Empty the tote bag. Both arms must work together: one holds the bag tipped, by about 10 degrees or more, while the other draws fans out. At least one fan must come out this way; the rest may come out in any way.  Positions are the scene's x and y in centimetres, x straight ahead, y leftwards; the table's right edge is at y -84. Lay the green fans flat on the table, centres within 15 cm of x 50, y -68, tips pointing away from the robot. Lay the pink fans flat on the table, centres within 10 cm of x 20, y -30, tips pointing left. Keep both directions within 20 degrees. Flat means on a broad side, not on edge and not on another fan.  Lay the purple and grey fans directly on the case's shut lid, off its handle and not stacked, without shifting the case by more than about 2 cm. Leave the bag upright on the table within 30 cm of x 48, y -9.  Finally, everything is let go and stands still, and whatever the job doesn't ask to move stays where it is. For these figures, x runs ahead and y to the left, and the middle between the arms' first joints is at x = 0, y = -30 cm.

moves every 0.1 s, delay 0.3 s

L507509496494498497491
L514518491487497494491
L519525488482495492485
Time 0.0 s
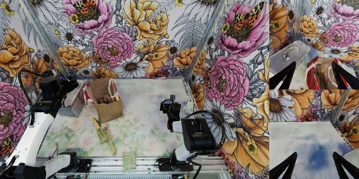C550 R566696383511536593599496489093 L403633379486532594587458527093

L519524485480493492490
L516524483480491492485
L514526481479489492489
L506518485485491494494
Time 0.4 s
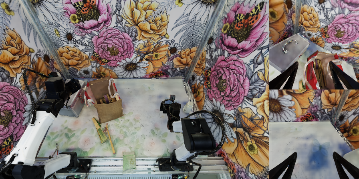C550 R566696383511536593599496489093 L408639377488545589584457533078

L505517486485491495490
L504514487487491496490
L507511488488492496494
L504508490491494497500
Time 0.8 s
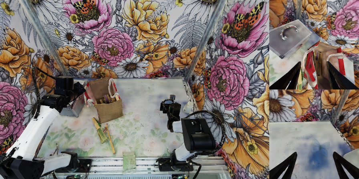C550 R566696383511536593599496489093 L414647374488562578579458545063

L502506491492494498490
L502503492494495498490
L504503494494496499494
L503503494494496499500
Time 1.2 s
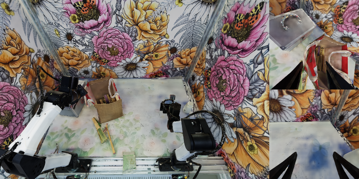C550 R566696383511536593599496489093 L417652371488571569575461553054

L503502495495496499500
L503502495495496499500
L503502494495497499500
L502500496496497500500
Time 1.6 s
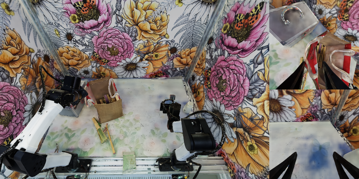C550 R566696383511536593599496489093 L419654369488576564573463558046

L500498497498498500500
L500496498
L499495498
L499495499
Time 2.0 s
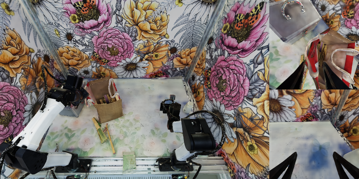C550 R566696383511536593599496489093 L420656368488579560571464561046

L499495499
L499495499
L500497500
hold
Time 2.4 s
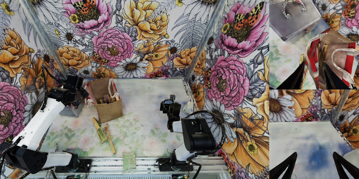C550 R566696383511536593599496489093 L420656368488580559570464562046

hold
L498500500
hold
hold
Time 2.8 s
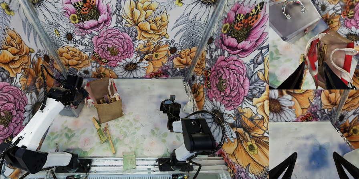C550 R566696383511536593599496489093 L420655368488580560570464562046

hold
hold
hold
L501511509500499500500
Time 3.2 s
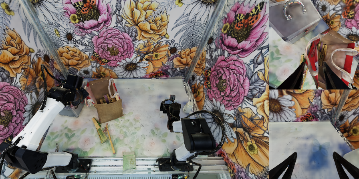C550 R566696383511536593599496489093 L420655368488579559570465562046

L502523518500498500500
L501529523
L499531523
L498525521
L496520520503499499500
L497514514
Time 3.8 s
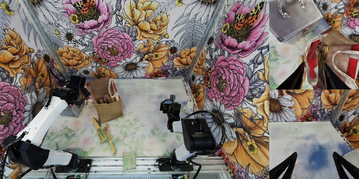C550 R566696383511536593599496489093 L420661371486580558570466563046

L498510509
L500506505501501499460
L499506503500501500460
L499507502500501500476
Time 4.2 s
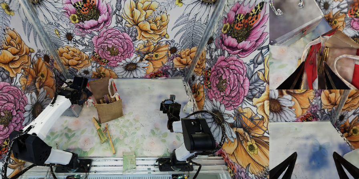C550 R566696383511536593599496489093 L420666376486580559569465564046

L499507501
L500506501
L500506501
L501495501
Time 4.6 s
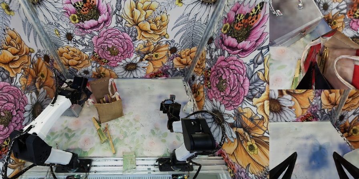C550 R566696383511536593599496489093 L420666377485579559569465564005

L501484502500499500497
L505474504506498503497
L508466506512497506497
L509462507520495509497
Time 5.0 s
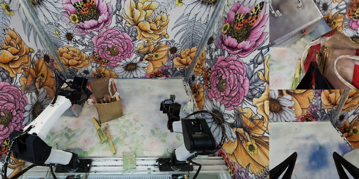C550 R566696383511536593599496489093 L420666377485579560569465563004

L509459510525494510497
L508460513529493511497
L506462515531492511497
L505466518533491511497
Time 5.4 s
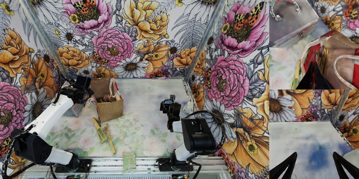C550 R566696383511536593599496489093 L423663378480575563572467561004

L503469521535489512497
L500474524536486513497
L496477524535484514497
L494482521534483515497
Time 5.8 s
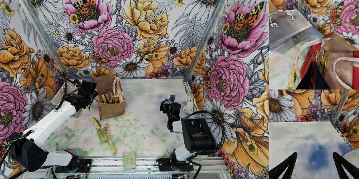C550 R566696383511536593599496489093 L429658379477560577576462552004

L494487519532484516497
L494493515531484516497
L494501513529485515497
L494507506523487513497
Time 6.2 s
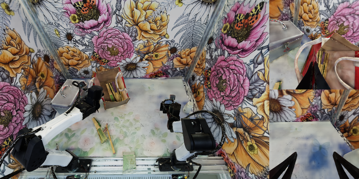C550 R566696383511536593599496489093 L434658385471533590578454542004

L495510499517490511497
L497512493510493509497
L498514491506494508497
L498511493502495507497
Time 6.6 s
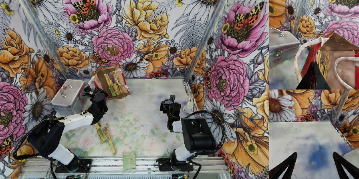C550 R566696383511536593599496489093 L435660390460503592580451536004

L497508496499496506497
L496506498497497506509
L496506499496497505500
L496506499496497505500
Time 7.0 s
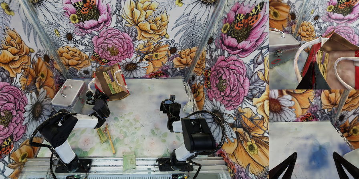C550 R566696383511536593599496489093 L436663388458492590580450533004

L496505499496497505500
L496505499496497504500
L501511492492502504500
L506516484489506503500
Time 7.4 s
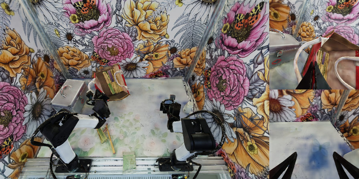C550 R566696383511536593599496489093 L436663388457491590581451533005

L511521478484511503500
L517523477481515502500
L521526478479517502500
L522529479478518502500
